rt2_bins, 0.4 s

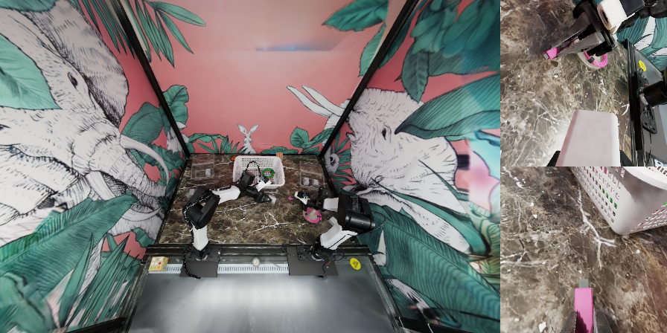R 300 -236 45, 44 77 -47, 90 -40 18, 12. L 266 -60 126, -13 -89 -43, -77 -18 61, 38. Camera -119 63 900, 63 -1 -77, 0 -100 2

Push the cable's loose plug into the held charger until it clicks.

0 115 129 139 136 100 141 255 136 104 129 141 152 141 206
